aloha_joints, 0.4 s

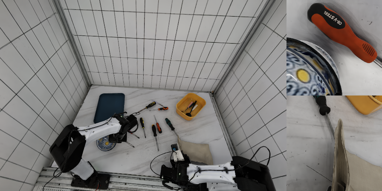R joints 79 76 23 -43 61 62, 172 -193 65, 85 -19 -48, 8 -87 49, 10. L joints -38 90 57 -66 -17 -48, 211 205 70, 7 31 -95, 16 -94 -30, 4. Camera -107 21 857, 67 4 -74, 8 -100 2
[-0.655, 1.569, 1.002, -1.147, -0.305, -0.839, 0.04, 1.379, 1.327, 0.406, -0.747, 1.057, 1.082, 0.11]

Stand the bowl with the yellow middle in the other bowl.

[-0.656, 1.567, 0.999, -1.145, -0.303, -0.838, 0.22, 1.379, 1.327, 0.406, -0.747, 1.057, 1.082, 0.33]
